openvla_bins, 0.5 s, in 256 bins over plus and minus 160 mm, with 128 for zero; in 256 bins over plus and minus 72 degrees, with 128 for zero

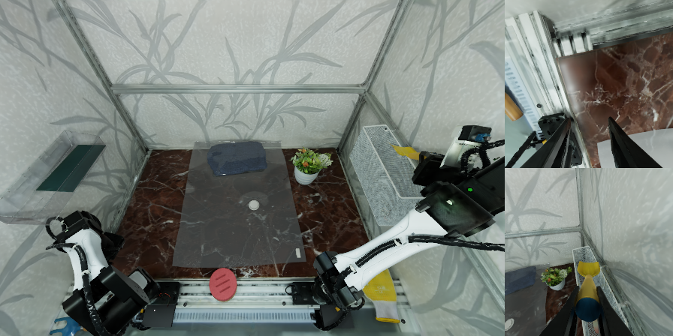R 439 -28 513, 27 -55 79, 96 21 -18, 24. L -498 318 749, -14 60 79, 20 -76 62, 51. Camera 883, -1 -64 -77

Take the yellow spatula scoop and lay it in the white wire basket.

147 129 131 128 127 129 0 100 217 69 125 107 105 141
